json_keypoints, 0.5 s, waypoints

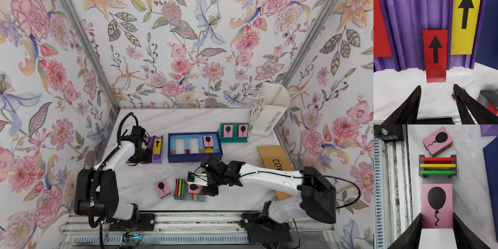R 133 -15 88, 3 45 -89, 100 -7 -1, 53. L 278 282 91, 19 -1 -98, -1 -100 1, 62. Camera -135 57 881, 64 0 -77, -1 -100 0
{"right": {"points": [130.3, -69.1, 195.0, 96.7, -12.1, 88.4, 169.9, -17.2, 87.9]}, "left": {"points": [254.8, 283.9, 208.3, 277.5, 241.5, 91.0, 278.2, 323.2, 90.0]}}

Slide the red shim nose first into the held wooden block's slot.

{"right": {"points": [130.4, -69.0, 195.1, 103.5, -12.6, 88.4, 163.1, -16.7, 87.9]}, "left": {"points": [263.3, 283.6, 176.7, 286.0, 240.8, 59.5, 286.6, 323.2, 58.5]}}
